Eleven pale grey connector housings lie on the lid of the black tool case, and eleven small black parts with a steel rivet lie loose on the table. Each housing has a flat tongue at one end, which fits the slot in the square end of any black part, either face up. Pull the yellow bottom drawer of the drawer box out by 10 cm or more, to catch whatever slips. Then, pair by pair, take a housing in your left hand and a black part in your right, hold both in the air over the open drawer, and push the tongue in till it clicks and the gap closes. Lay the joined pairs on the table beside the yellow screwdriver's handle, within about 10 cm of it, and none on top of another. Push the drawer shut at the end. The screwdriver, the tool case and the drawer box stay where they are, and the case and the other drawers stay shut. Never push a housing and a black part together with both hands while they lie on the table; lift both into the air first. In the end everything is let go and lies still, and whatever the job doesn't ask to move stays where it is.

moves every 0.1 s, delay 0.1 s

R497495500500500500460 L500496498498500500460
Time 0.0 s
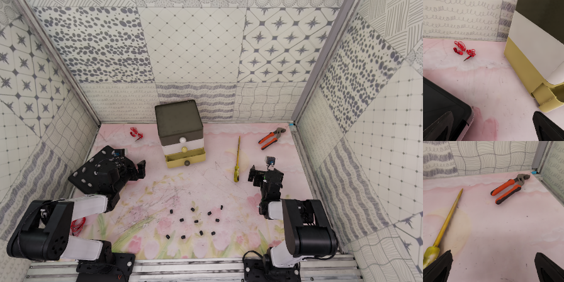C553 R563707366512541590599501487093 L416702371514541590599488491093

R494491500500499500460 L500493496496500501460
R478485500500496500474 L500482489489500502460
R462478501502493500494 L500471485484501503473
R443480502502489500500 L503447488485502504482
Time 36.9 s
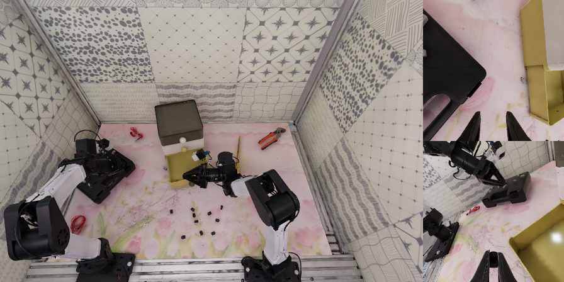C553 R473693348401514503510549587011 L404699364529582549588456520031

L434509475459462507500
L437506479462464507500
L445507480467469507500
L453508479471473507500
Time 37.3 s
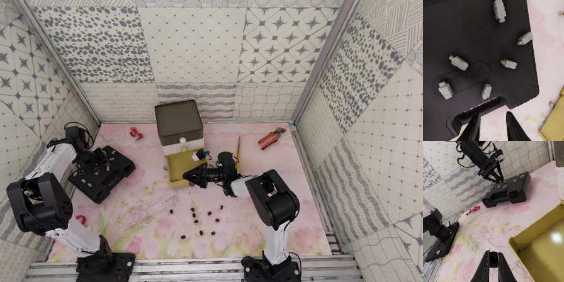C553 R473693348401514503510549587011 L384702365510596525573476563031

L469508476476481506500
L481507477481487504500
L490501481487493503500
L494497484491495501500
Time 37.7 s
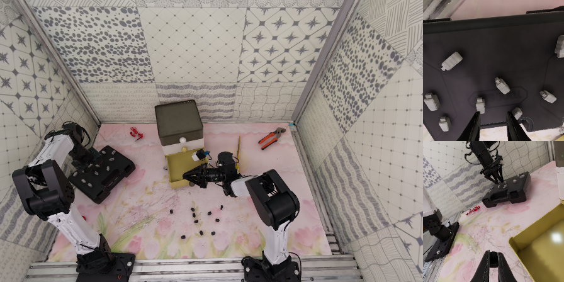C553 R473693348401514503510549587011 L374706363502600508561493579031

L495494487493497501500
L496494489495498501500
L496495490495498501500
L497496490495498500500
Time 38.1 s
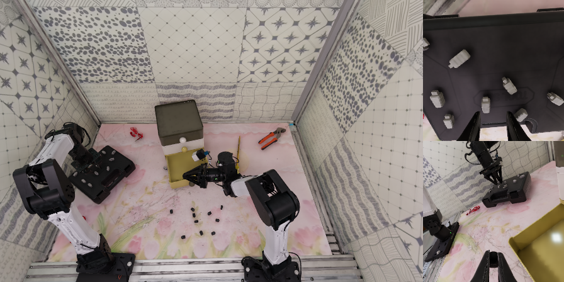C553 R473693348401514503510549587011 L374706362501600505560495580031

L497496491496499500500
L498497493497499500500
L500499495
L501499498
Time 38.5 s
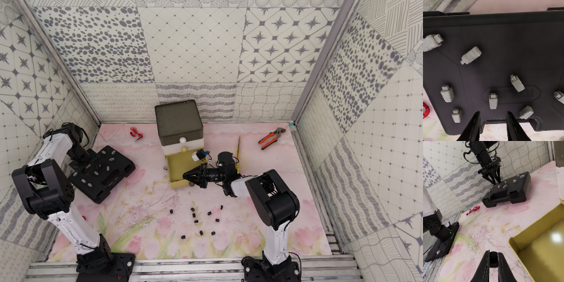C553 R473693348401514503510549587011 L373705360501600501559498581031

hold
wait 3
L500504503
L501508504
L501508504
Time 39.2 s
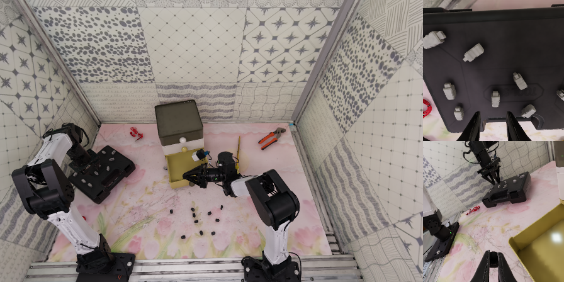C553 R473693348401514503510549587011 L373705359501600500558499581031

L501510503
L501511502
L501513502
L502515500
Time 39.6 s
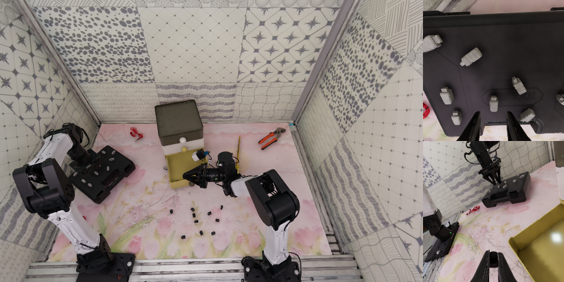C553 R473693348401515504510549587011 L372706360501600501558499581031

L502516499
L502513498
L502510499
L502507499
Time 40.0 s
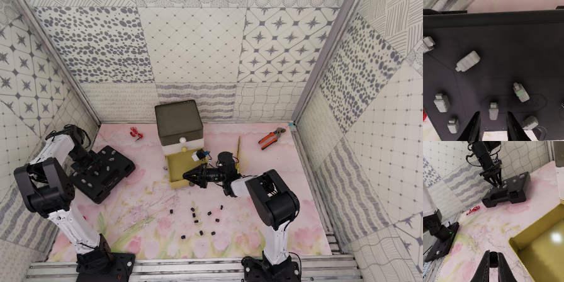C553 R473693348401515504510549587011 L372709360501600501558499581031

L502507499
L502507498
L503507498
L502506498
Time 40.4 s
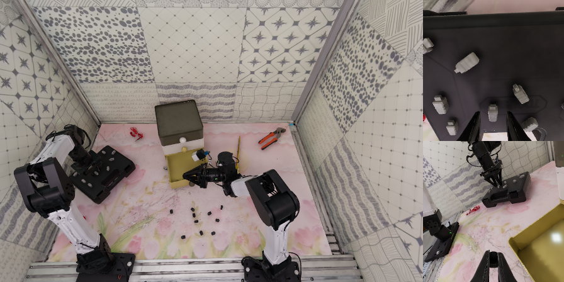C553 R473693348401515504510549587011 L372709360501600501558499581031

L501504499
hold
hold
hold
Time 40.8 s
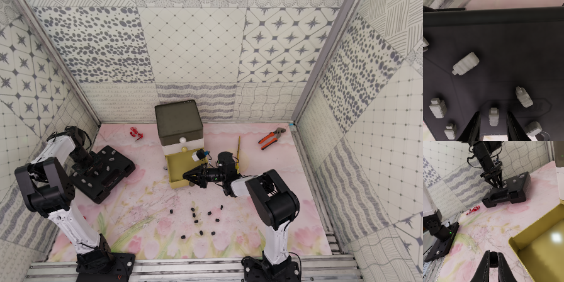C553 R473693348401515504510549587011 L373711360501600501558499581031

hold
L502500498500500500486
L503501498500500500486
L503500498500500500485
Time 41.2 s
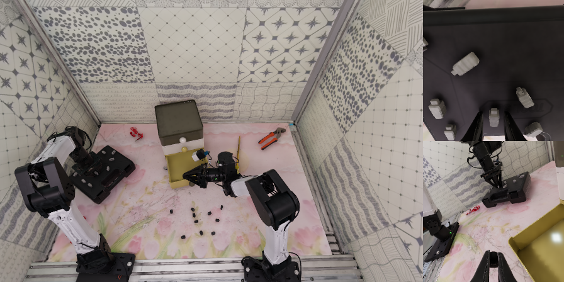C553 R473693348401515504510549587011 L373711360501600500558499581022

L503501499500500500493
L503501498500500499493
L502501498
L502500498
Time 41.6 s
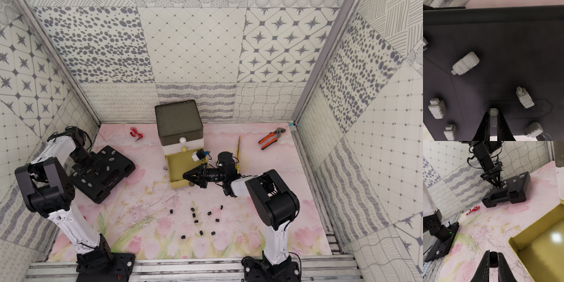C553 R473693348401515504510549587011 L373711360501600500558499582010

L502500498
L502500498
R500500501 L503495498500500499491
R501499501 L504490499500500499491
R501496504501501501490 L510479500503503499491
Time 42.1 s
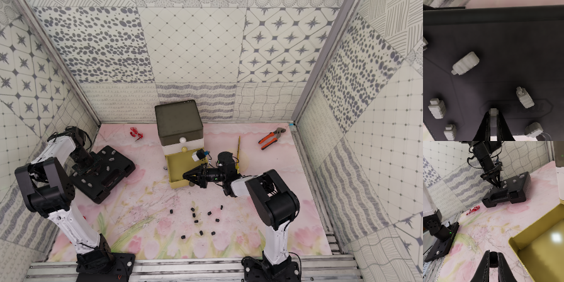C553 R473693348401515504510549587011 L373711360501600500558499582009

R502494506 L518468501506505498491
R503491509504501502490 L533460505515511494492
R503489511506500503490 L544455509524516492492
R503488511508499503490 L553459514535521489492
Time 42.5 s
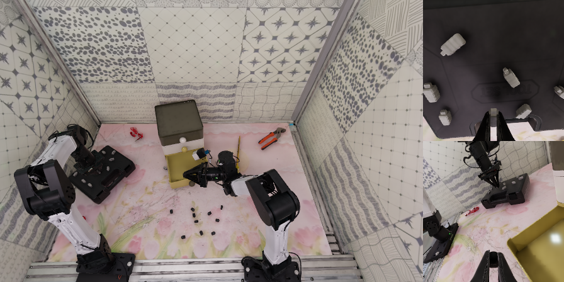C553 R474692350401514505511548587011 L378706359503600505562494578009

R503487510510498504490 L557463523542525488492
R502487509512497504490 L557468528546529489492
R502487508513496505490 L557468532549531490492
R502487508514496505490 L558467531551534491492
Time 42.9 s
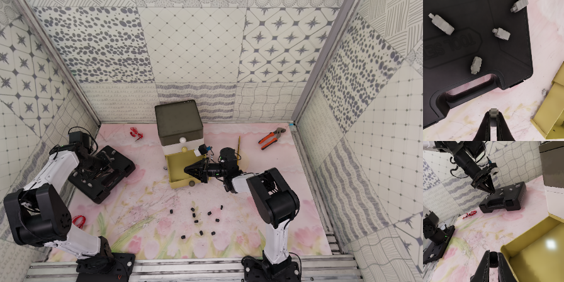C553 R475689354401511506510542590011 L396700359520592533574464557009

R502487507514496505490 L559465530552536492492
R502486508514496504490 L560461529554537494492
R501485508514496504490 L560459528556538495492
R501486508514496504490 L561456525558540495492
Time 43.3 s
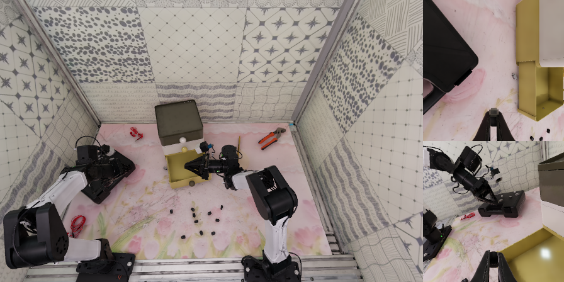C553 R475686357400506505507533594011 L414700361542572555581442514009

R501488508514496504490 L561454522560541496492
R501489508514496504490 L562454518561542496492
R500489508514496503490 L562458513560542496492
R499489508514496503490 L561465508556542496492
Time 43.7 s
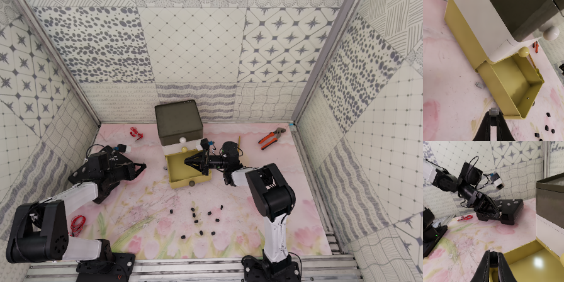C553 R475683360400502503503522597011 L432698363568543559571443460009

R498489508514495503490 L559469504554541496492
R496492507513495503490 L558472503550539495492
R494494507512495503490 L557473504547538495492
R492497504510495502490 L554466507545534494492
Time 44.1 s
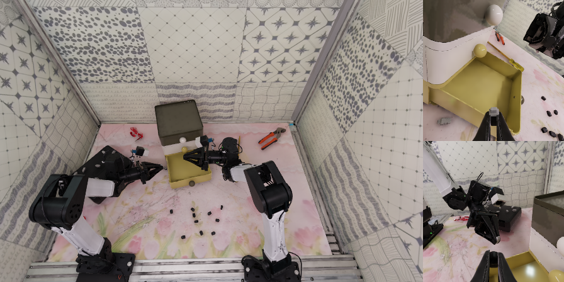C553 R474680364400499499499511599011 L450701363589522539545460420009

R491498502509495502490 L550463506543532493492
R492500500507495502490 L542465502535526493492
R492501498506496501490 L534470500528521494492
R492502496504496501490 L523476499520514496492
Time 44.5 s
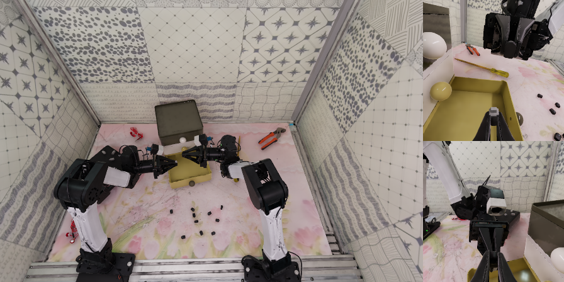C553 R472679366400497496496504600011 L466696365598509516517484403009

R493501495503497500490 L515479500515509497492
R494500496502497500490 L508484501511506497492
R495501496 L505486502509504498492
R496501497 L503487503509503498492
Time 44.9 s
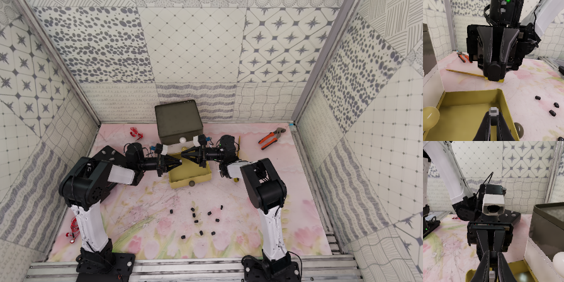C553 R471679366400497495495501600011 L470693364599506509510492401009

R496502496 L503487503509503498492
R496502497 L503487503509503498492
R497502498 L503487503509503498492
R499502499 L503489503507503498492
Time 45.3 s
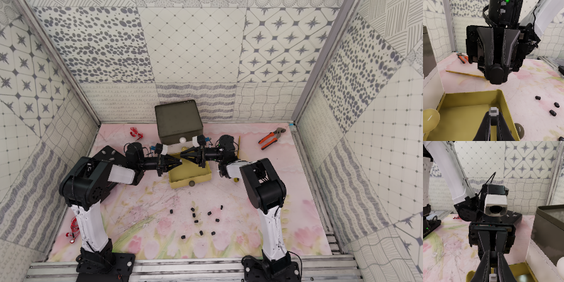C553 R470679365400497493493500600011 L470692365600505508509494401009

L502494501505502499492
L501498500
hold
hold
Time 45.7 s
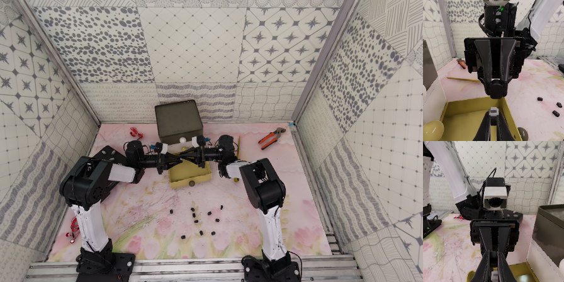C553 R470680365400497493493501600011 L471690365600503506506500400009

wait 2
R500502501 L500498500
R500504501 L500497501500500500492
R500505501 L501495500
R500505501 L501494500
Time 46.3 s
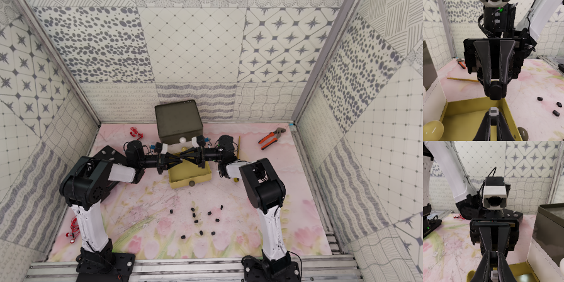C553 R470680365400497493493501600011 L471690365600503506506500400009

R500504501 L501493500
R500503500 L500492500
R500511499498500500490 L500485501503500499492
R500519498494500498490 L500477501507501498492
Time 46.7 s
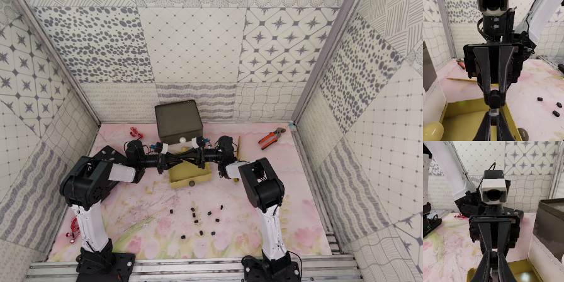C553 R470682365400498493493502600011 L471690365600503506506500400009

R501530497489499496490 L501468501512501497492
R501540495484499493490 L501459501517501495492
R501548491480498492490 L501452500521501495492
R502559489475498490490 L502442499526502493492
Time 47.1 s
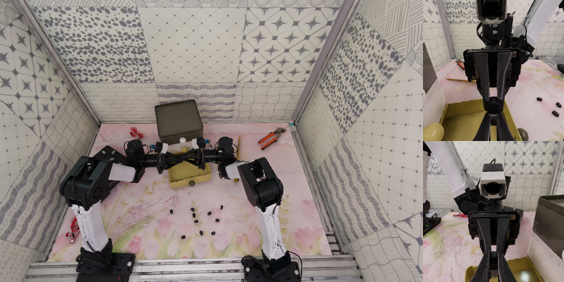C553 R470684365400498493493502600011 L471689365600503505505500400009

R503570485470498488490 L502432498531502492492
R504582482464497485490 L502422496536503491492
R503559487474498489490 L502441498527502493492
R501536493484499494490 L501459500517501495492
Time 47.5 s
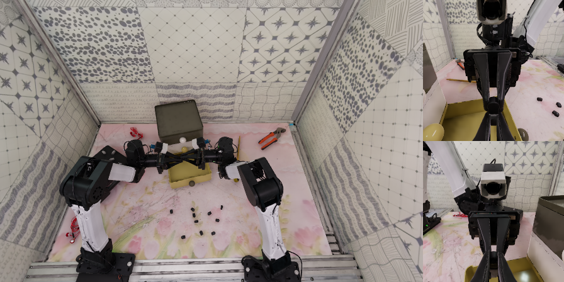C553 R470684365400498493493501600011 L471689365600503505505500400009

R500513496493500498490 L500477500508500498492
R500491499503500502490 L500495500499499500492
R500493499 L500495500
R500494499 L500494500
R500494499 L500494500
R500494499 L499494500
R500495499 L500494500
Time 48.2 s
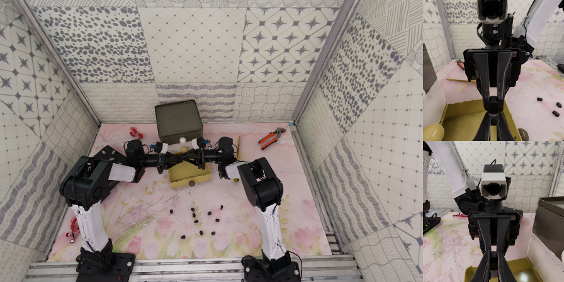C553 R470684365400497493493501600011 L471689365600503505505500400009

R500496499 L500494500
R500496499 L500494500
R500497499 L500494500
R500498499 L499496500
